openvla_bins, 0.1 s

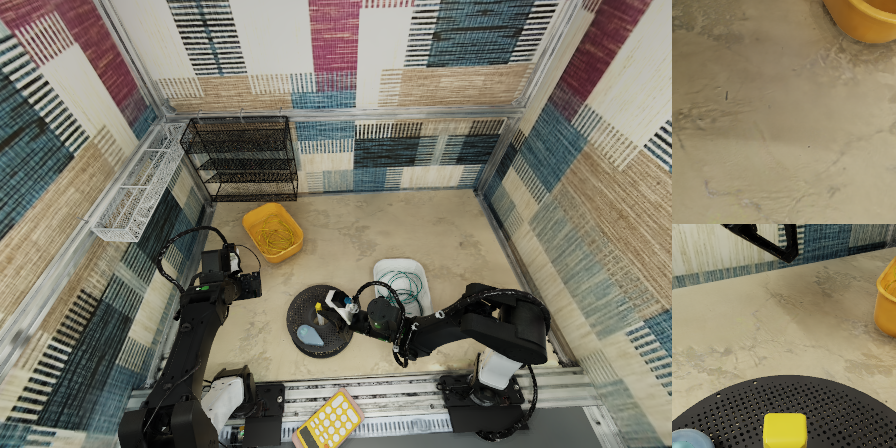R -35 233 766, -90 -15 41, 38 -72 58, 13. L -274 174 808, -7 11 99, 99 -12 8, 92. Camera 869, -2 -63 -78

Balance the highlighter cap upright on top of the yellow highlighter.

128 128 128 128 128 128 21 128 128 128 128 128 128 255
